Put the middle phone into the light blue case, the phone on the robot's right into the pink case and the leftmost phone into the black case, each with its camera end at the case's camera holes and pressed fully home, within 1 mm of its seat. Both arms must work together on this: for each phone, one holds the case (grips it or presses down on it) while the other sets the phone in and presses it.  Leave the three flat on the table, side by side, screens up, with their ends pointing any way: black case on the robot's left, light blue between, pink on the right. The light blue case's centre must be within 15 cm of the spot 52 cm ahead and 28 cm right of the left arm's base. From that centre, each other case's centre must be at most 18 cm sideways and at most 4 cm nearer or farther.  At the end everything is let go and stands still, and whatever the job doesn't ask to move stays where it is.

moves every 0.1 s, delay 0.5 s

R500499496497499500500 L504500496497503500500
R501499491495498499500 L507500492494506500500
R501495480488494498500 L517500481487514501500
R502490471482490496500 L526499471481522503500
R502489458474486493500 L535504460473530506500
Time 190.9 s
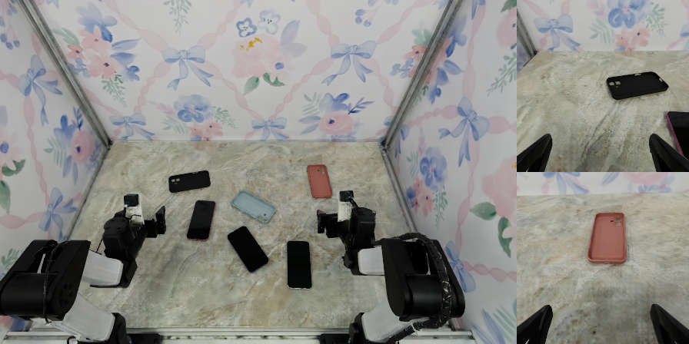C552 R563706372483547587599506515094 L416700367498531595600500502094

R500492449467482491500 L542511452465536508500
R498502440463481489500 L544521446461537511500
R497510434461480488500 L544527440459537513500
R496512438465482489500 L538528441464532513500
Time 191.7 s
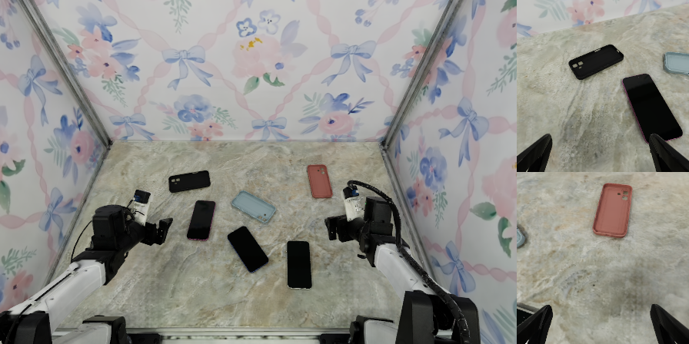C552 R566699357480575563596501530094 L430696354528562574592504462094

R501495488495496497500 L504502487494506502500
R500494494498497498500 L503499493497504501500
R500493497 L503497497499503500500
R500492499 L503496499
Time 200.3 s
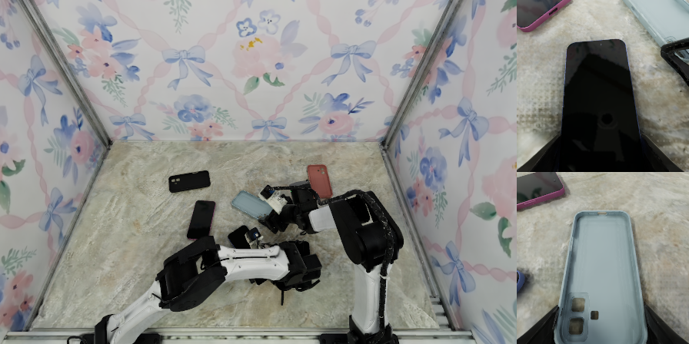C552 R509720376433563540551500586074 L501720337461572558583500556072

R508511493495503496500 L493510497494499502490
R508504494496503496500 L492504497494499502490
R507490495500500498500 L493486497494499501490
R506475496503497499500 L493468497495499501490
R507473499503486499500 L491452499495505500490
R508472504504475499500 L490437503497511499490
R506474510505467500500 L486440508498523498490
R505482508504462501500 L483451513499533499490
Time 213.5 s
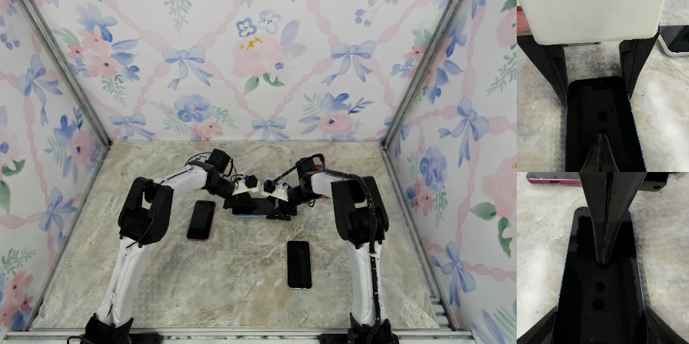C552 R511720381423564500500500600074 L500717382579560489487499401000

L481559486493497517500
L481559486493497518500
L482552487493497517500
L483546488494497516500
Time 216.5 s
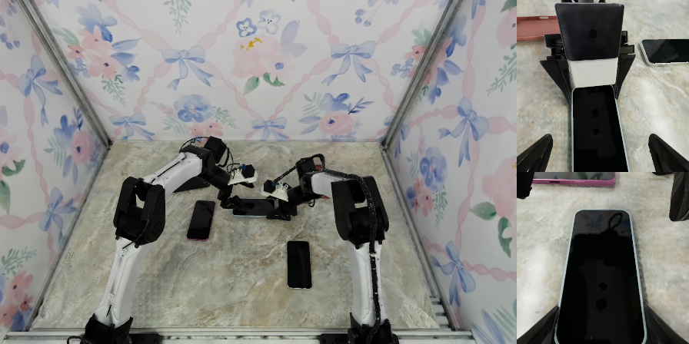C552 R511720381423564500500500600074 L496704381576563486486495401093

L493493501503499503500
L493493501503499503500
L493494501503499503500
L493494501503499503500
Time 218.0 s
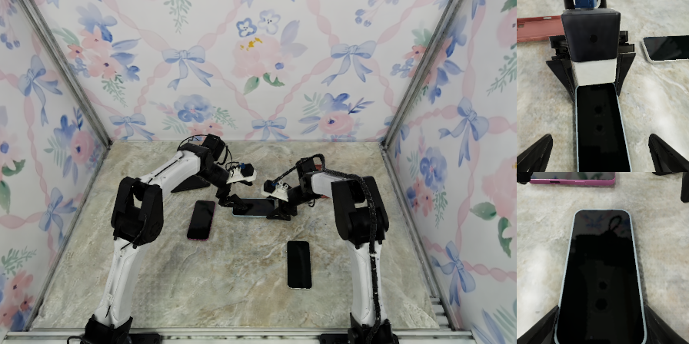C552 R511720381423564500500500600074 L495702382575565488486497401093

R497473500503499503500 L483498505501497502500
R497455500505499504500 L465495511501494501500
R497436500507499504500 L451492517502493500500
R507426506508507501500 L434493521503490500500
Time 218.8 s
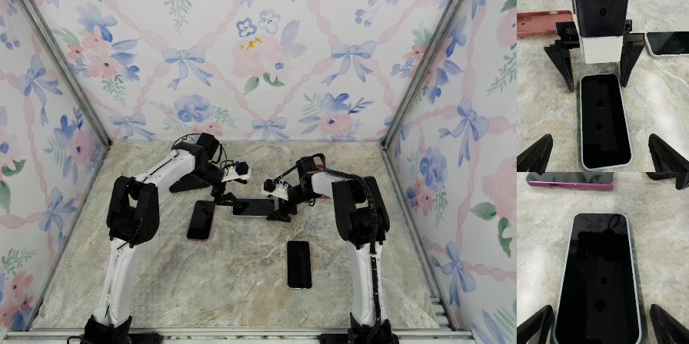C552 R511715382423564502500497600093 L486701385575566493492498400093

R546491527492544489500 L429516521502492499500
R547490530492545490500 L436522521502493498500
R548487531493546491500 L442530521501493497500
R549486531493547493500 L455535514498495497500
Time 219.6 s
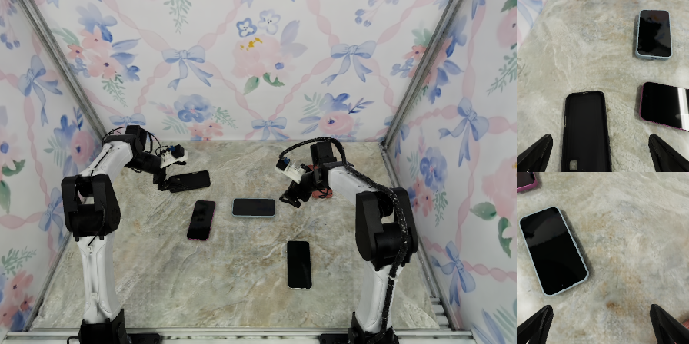C552 R530703391451580535554496584093 L434702402571567521520509402093

R544511517486542500500 L503513498497501495500
R537507513488536501500 L505513498497501495500
R530501511491531502500 L505513498497501495500
R520497507494523502500 L505514498496501496500
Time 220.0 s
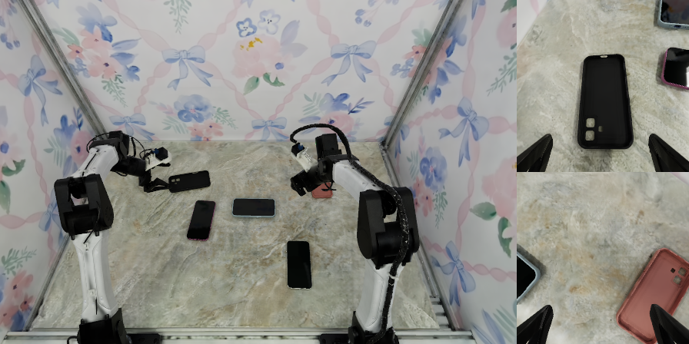C552 R543701401476585546584495554093 L422708406570567525525510404093

R514495505496517502500 L504514498496501496500
R508494503498511501500 L504514498496500496500
R504494503499507501500 L505514498496500496500
R503493503501504501500 L504515497496500496500
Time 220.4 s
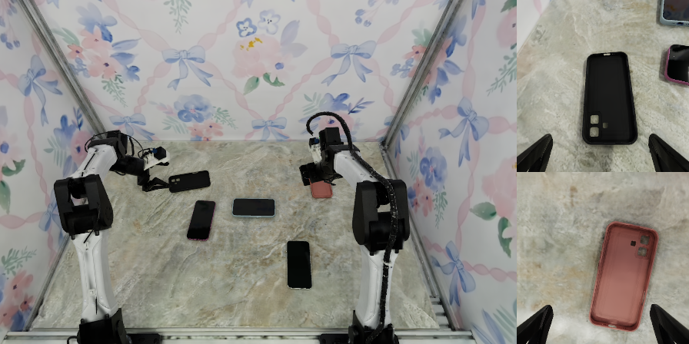C552 R555706406493591540598499520093 L422707406570567525524511404093

R502492505501503501500 L504515497496500496500
R501492505 L504515497496500496500
R501491505 L504515497496500496500
R501491506 L504515497496500496500
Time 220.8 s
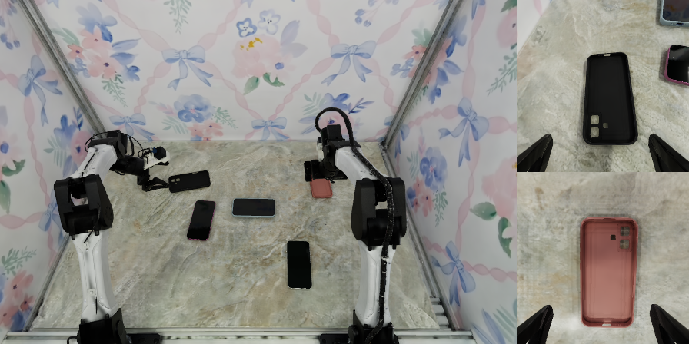C552 R558707407497593536600500508093 L422707406570567525524511404093

R501491506 L504515497496500496500
R501491506 L503513497496500497500
R501492506 L502507498498500498500
R501491506 L502501500
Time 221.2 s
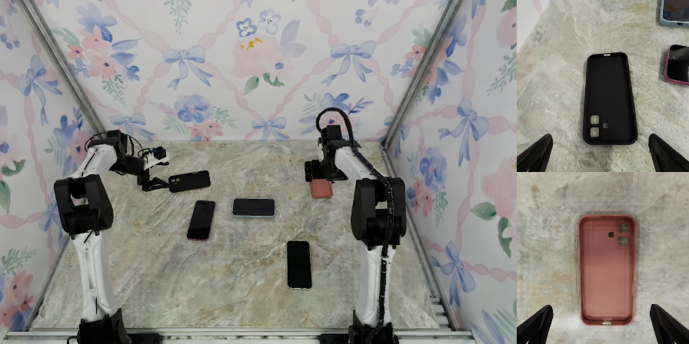C552 R558707406498593536600500507093 L422707406570567525524511404093

R501492506
R501491506
R501492506
R501492506
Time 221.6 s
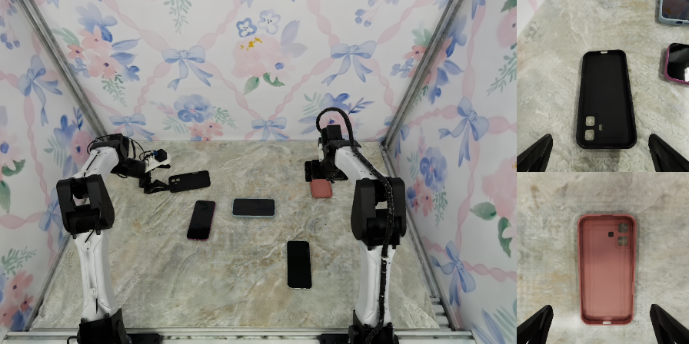C552 R558707406498593536600500507093 L423711406572566523524508403093

R501492506
R501492506
R501492506
R501492505
R501495503
R501498501
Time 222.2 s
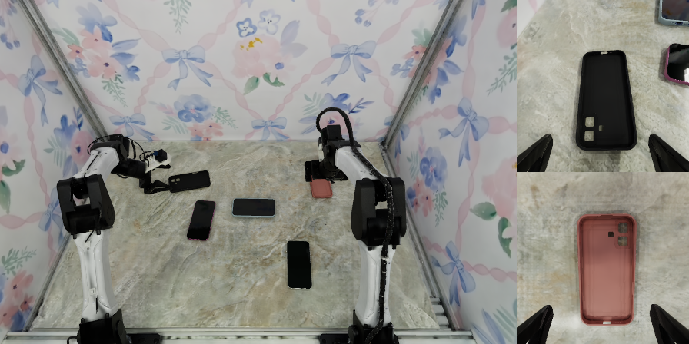C552 R558707406498593536600500507093 L423711406572565523524508403093

hold
hold
hold
R502506503 L503507500498500500500
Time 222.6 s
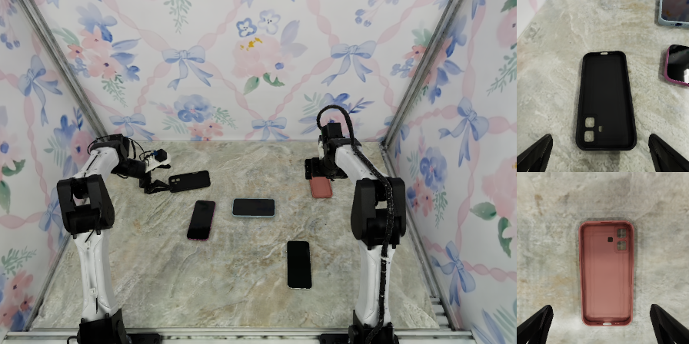C552 R558705408498593538600500506093 L423711406573565523524507403093

R503513505499499500500 L507513500497500499500
R504524508498499500500 L509522500495500499500
R505531512498499499500 L510527501494499499500
R502530511498498499500 L510527501494500499500
R500526511 L508524502495500499500
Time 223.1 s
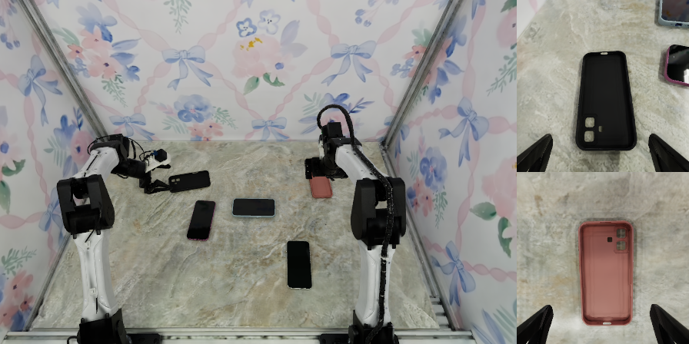C552 R558705408498593537600500506093 L423711406573565523525507403093

R499520510500497499500 L505517503496500499500
R499517510501497499500 L503517502496499501500
R499515510501497500500 L502517499496499502500
R499516507 L502517497495499503500
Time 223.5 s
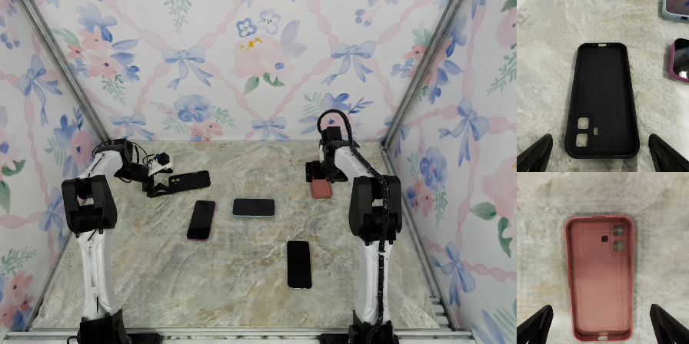C552 R560715409499595532600500504093 L425719405574565519526500403093

R499516503 L501517496495500503500
R499516500499497500500 L501517495495500503500
R499516499498497500474 L501517495495500504474
R498516498498497500474 L500517495495500504474
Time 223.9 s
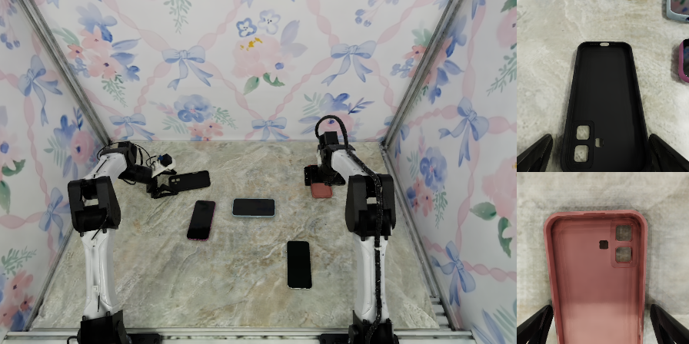C552 R560721411499595531600500504093 L426720407576562520526500403093

R498516497497497500486 L500517494494500504486
R498516495497498500494 L500517493494500504492
R498516495497498500494 L500517493494500504492
R499516495497498500494 L500517493494500504492
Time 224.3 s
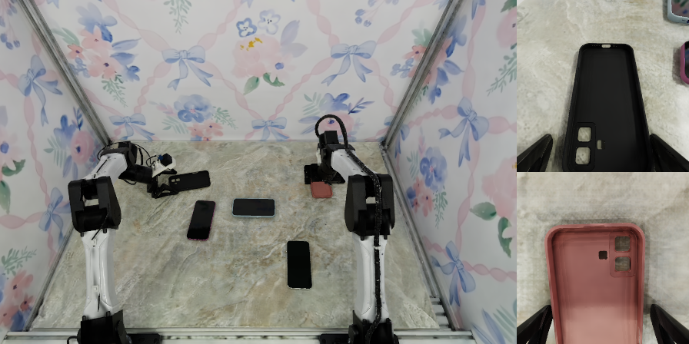C552 R560721413499595533600499504082 L426720408576561521526500403081

R498516495497498500504 L500517493494500504490
R498516495497498500500 L500517493494500504490
R498508495498498500500 L500510494496500505490
R498501495500498500500 L500504494497500505490
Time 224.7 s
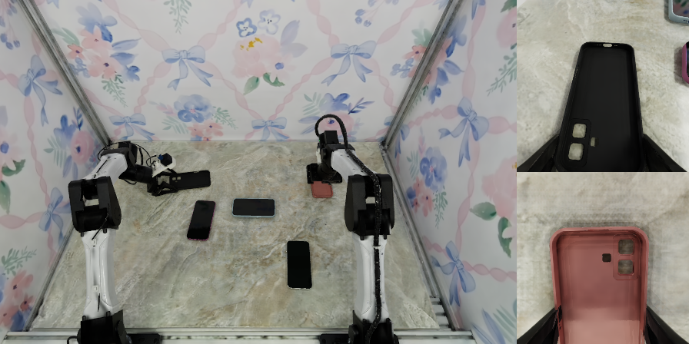C552 R560721413499594533600500505074 L426720408576561521526500404075

R499484496503497500500 L503488492499497505490
R498467496506497500500 L507472489502494505490
R494456491508489500500 L520472483502483505490
R489445487509481500500 L530472485504472504490
R482449482509468499500 L528479496507470505490
R476460478507457499500 L521485513510472505490
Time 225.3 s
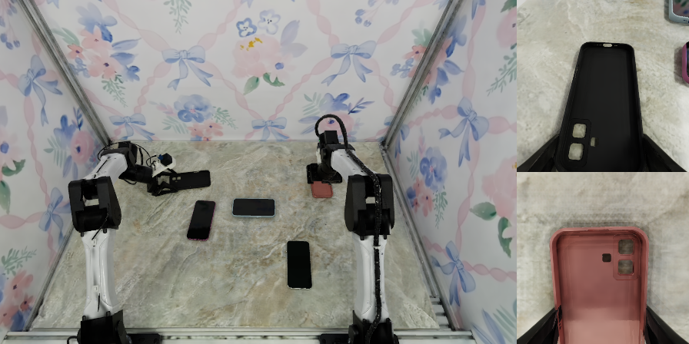C552 R560721413499594533600500505074 L426720407576561522527500404075

R471477471505450498500 L505493528511478504490
R468487467503446497500 L494498528508484504490
R467489464503444497500 L490502522505489504490
R467485465504443498500 L491505516503493504490
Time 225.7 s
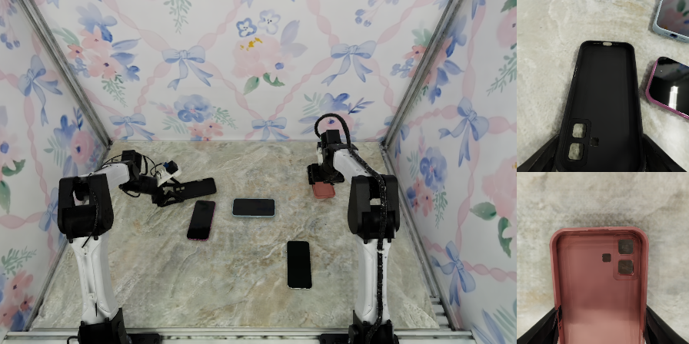C552 R559712409496593536599498516074 L437719392571565527542490410075

R464482464505442498500 L492505512503495503490
R462482461505441499500 L492505510502496503490
R462485460505443499500 L492505508501496504490
R465487459504446500500 L493505506501497504490
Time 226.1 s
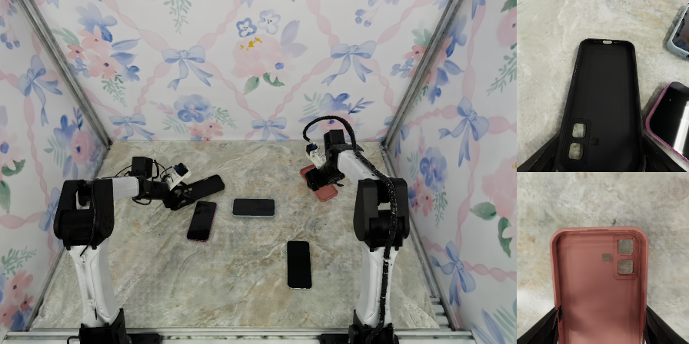C552 R554710401483594531582496557074 L441720396566564539555494417075

R471494463502454501500 L493504506501497504490
R474499466500461502500 L492505506501497504490
R480506473498473502500 L492505506501497504490
R485512478495482503500 L493505506501497504490
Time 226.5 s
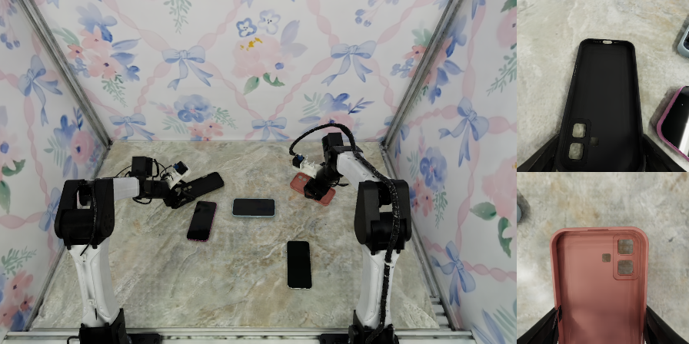C552 R546709393473594522544492590074 L440720398565564541556496417075

R488518482493489503500 L493505506501497504490
R490525483491492503500 L493505506501497504490
R490527484491494502500 L492504506501497504490
R490524486491495503500 L492504506501497504490
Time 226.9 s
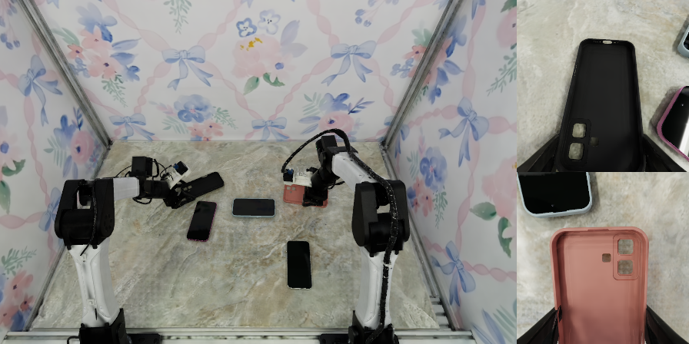C552 R541709386468594513509490599074 L440720398565564541556496417075

R490518488493495503500 L493504506501497504490
R490515490494496503500 L494504505501497504490
R490508491495496503500 L494504505501497504490
R489502493497496504500 L493504505500497504490
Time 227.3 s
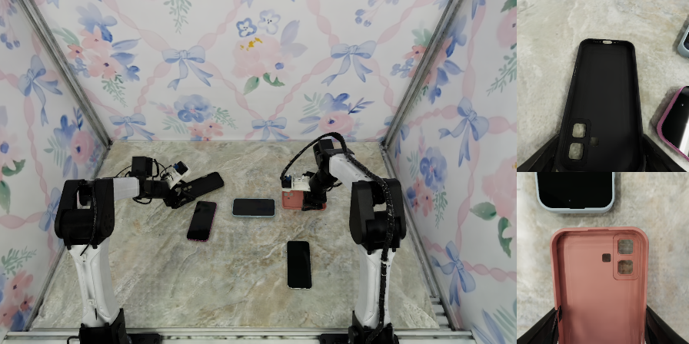C552 R541715385469595506503494600074 L440720398565563541556496417075

R490501492497496504500 L493504505500497504490
R490501490497496503500 L493504505500497503490
R490501490497496503500 L494504505500497503490
R490501490497496503500 L494504505500497503490
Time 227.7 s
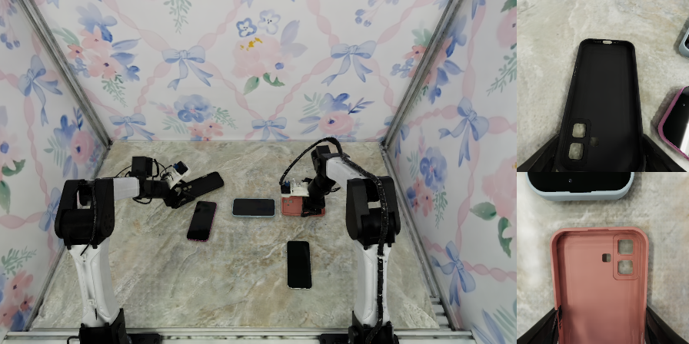C552 R541720384469595502502499600074 L440720398565564542556496418075

R490501490497496503500 L494504505500497503490
R490501490497496503500 L494504505500497503490
R491501491497496503500 L494504504500497504490
R493501492497497503500 L495504504500498503490
R497502494497499502500 L496504502500498503490
R499502496 L496504502500498503490
R499501497 L497504501
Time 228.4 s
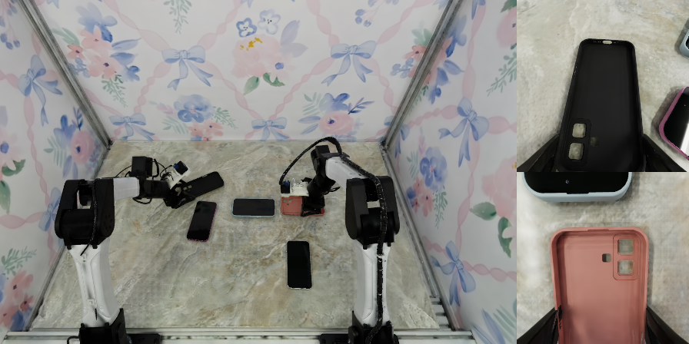C552 R540720384468595502501499600074 L440720398565564542557496418075

R499501497 L496504500
R499501497 L496503500
R499501497 L497504500
R499501497 L497504500
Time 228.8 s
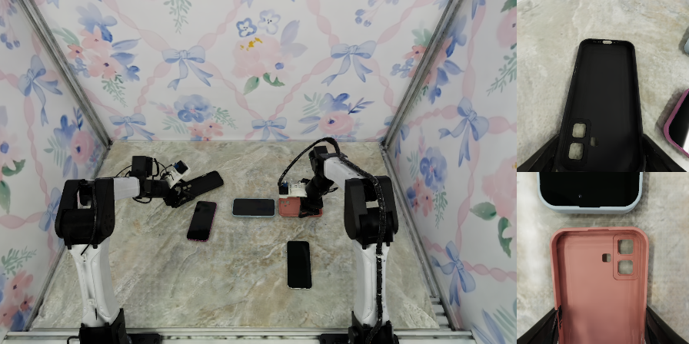C552 R539720383467594500499500600074 L440720399564564543558498418075

R500501497 L497504500
R500501497 L497503500
R500501498 L497503500
R500501498 L497503499
R500501498 L497503499
R500501498 L497503499
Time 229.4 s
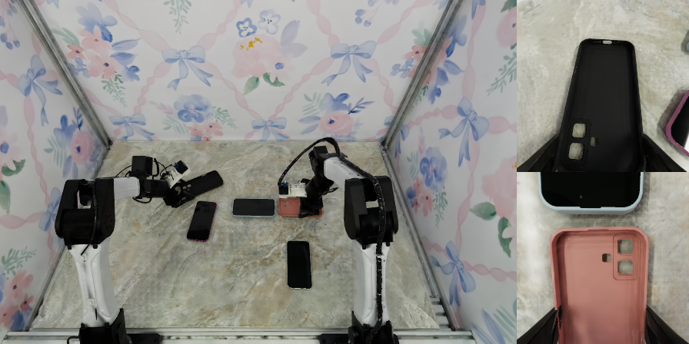C552 R539720382466594499499500600074 L439720399563564543558498418075

L497503499
L498503499
R501501498500500500520 L502494501502501499519
R501500498500500500520 L506484504504503497519
R501500498500500500513 L505485504504503497514
L505485503504503497500
R501493499 L505477504505503497500
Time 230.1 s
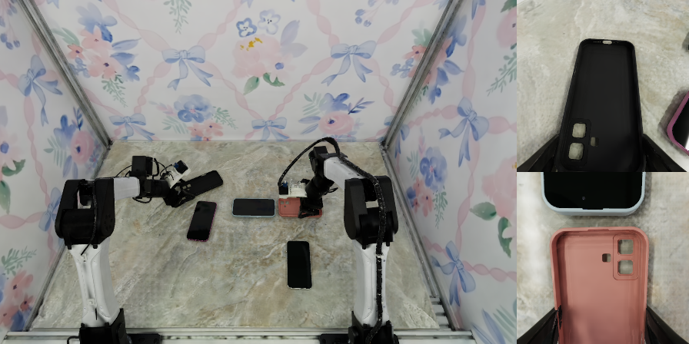C552 R538720382466594499499501600074 L439720399563564544558499419075

R501486499501500500500 L505469504506503498500
R502466500504500500500 L505449504508503498500
R501446501508500500500 L504429504511503498500
R492428501510505501500 L498431501512505500500
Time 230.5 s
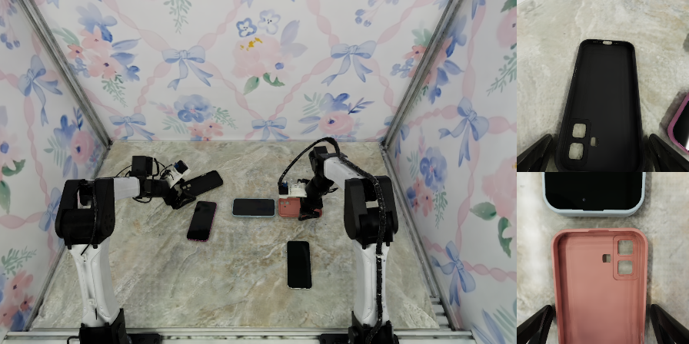C552 R538720382466594498499502600093 L439720399563564544558499419092

R482416501513511503500 L492438501514506502500
R459433495510524505500 L492457500513507503500
R440457487505536508500 L491475497510507502500
R429481482501546510500 L495477499509506501500
R428491487501552511500 L499476501509505500500
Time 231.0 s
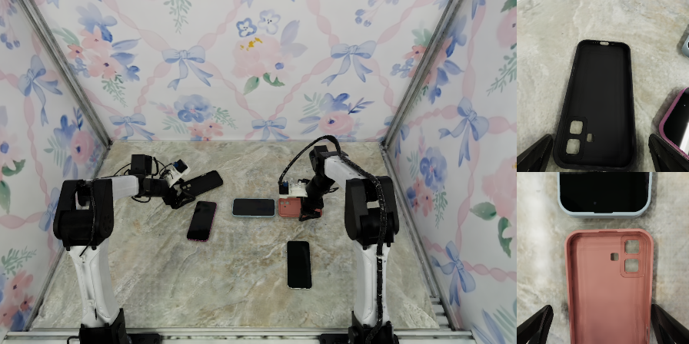C552 R538714380465594498499502600093 L439715398563565543558498419093

R430491497506557511500 L502475502509505499500
R432487505511560512500 L502474503509504499500
R431486508515561514500 L502474503509504498500
R431487510517562515500 L502474503508504498500
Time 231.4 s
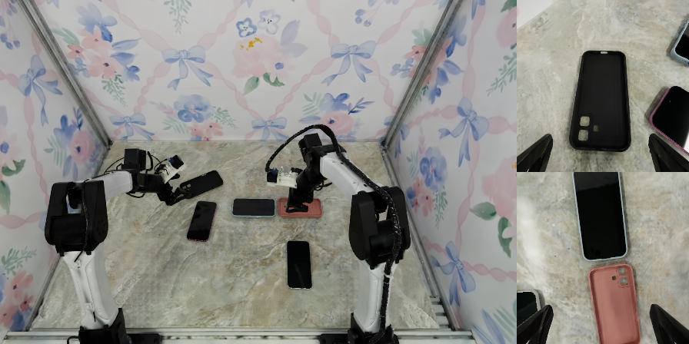C552 R520699372462592508520499598093 L436711397562566543556502417093

R431491511519563515500 L502474503508504498500
R432499511519563515500 L503474503508504498500
R436503513519560513500 L502473504509503498500
R442499513521558513500 L502473504509503498500
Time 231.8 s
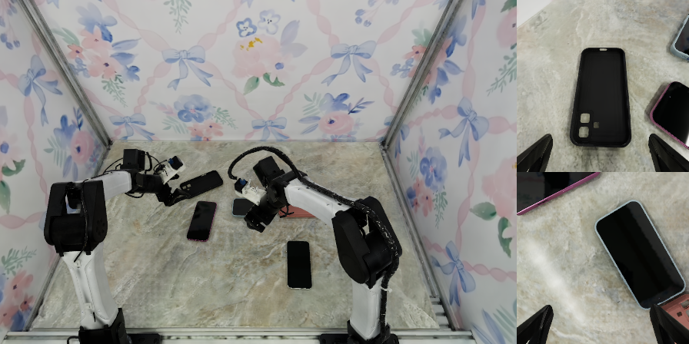C552 R496705362467592522560502580093 L436711397562566543555503416093

R457492514520551512500 L502473504509503498500
R470490512519545509500 L502473504509503498500
R488488512515535506500 L502473504509503498500
R497488512513527503500 L502473504509503498500
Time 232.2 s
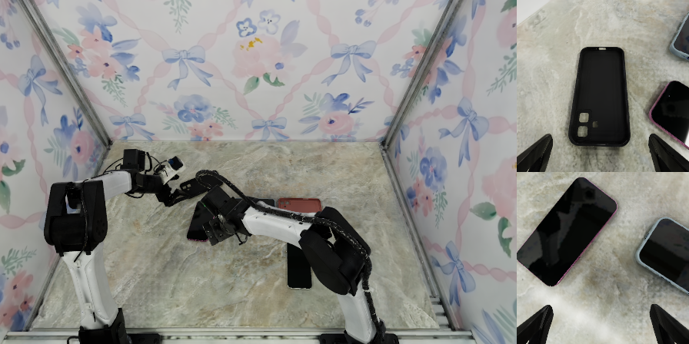C552 R471711355479587544590499544093 L436712397562566542555502416093

R507487512511519501500 L502474504509503498500
R508485512510513501500 L503476504508503498500
R507485512510509501500 L504484503505503498500
R504484512510506502500 L504492501503502498500
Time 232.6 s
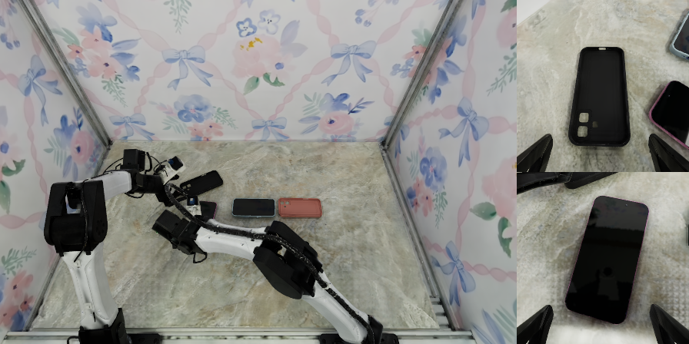C552 R453714354493581559600503508093 L436712397562566542555502416093

R502484512510505502500 L503495500502502498500
R501484512509505502500 L503494501502502498500
R501485511509505502500 L503495500502502498500
R501484511509505502500 L503495500502502498500
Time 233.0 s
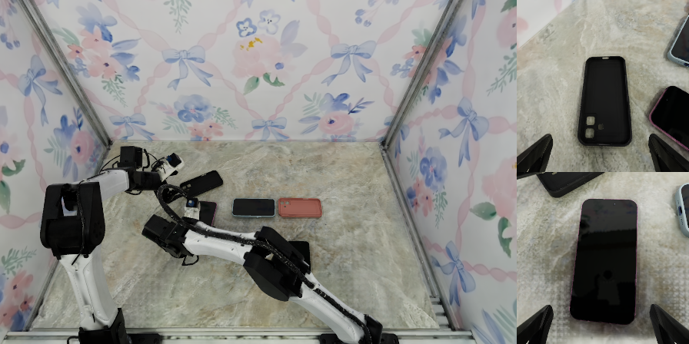C552 R455715354501580560600502496093 L436706398562564545554508416093

R500484512509504503500 L503495500
R500484512509504503500 L503495500
R500484512509504503500 L503495500
R500484512509504502500 L502496500
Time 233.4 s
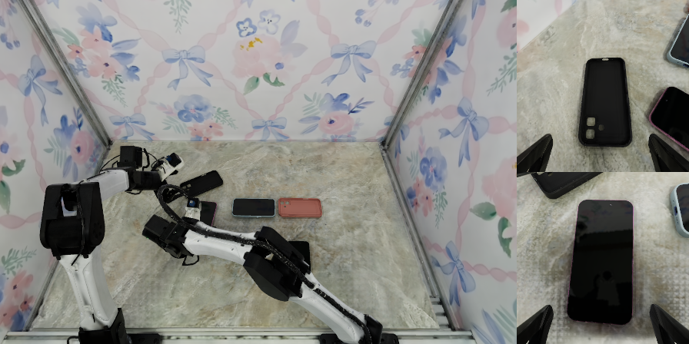C552 R455715354501579561600502495093 L436706398562564545554508416093

R500484512509504503500 L501496500
R500484512509504503500 L501497500
R500484512509504503500 L500498500
R500484512509504503500
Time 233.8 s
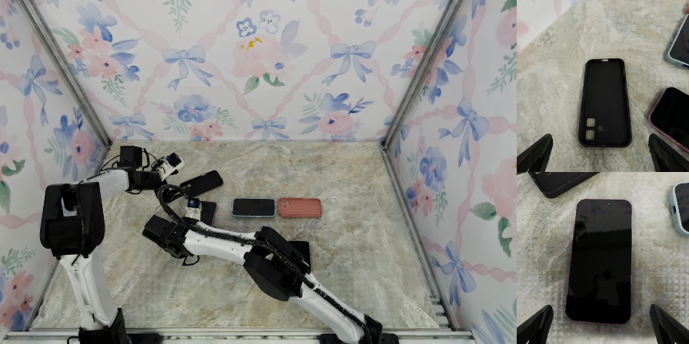C552 R455715354502580561600502495093 L436706398563563545553508416093

R500484512509504502500
R500485511509504502500
R500487509507503502500
R499488508506503502500
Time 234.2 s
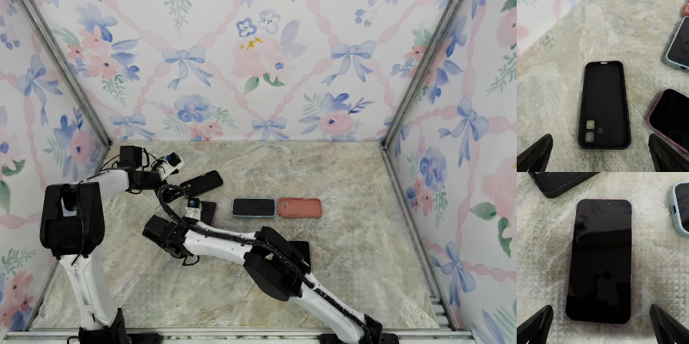C552 R455715354502580561600502495093 L437705398564562545552508415093

R499488507506502502500
R499489507506502502500
R499489507505502502500
R499489506505502502500
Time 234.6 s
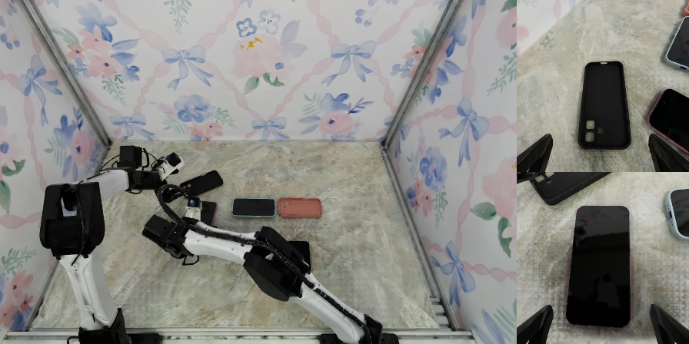C552 R455714355502578563600502493093 L437705398564562545552508415093

R499489506505502502500
R499490506505502502500
R499490506505502502500
R499495509504502501500 L501507501498500500500
